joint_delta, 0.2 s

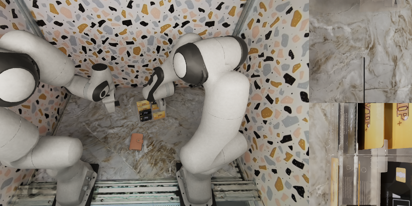R joints 19 17 3 -140 0 152 -39, 431 -127 98, -9 -2 -100, 96 27 -9, 1. L joints 0 -7 -21 -158 0 155 99, 377 166 178, 7 2 -100, -96 -26 -7, 1. Camera -208 -72 868, 65 -3 -76, -2 -100 2

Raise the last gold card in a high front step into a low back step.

R503505498507495495507513 L500500500500500500500499
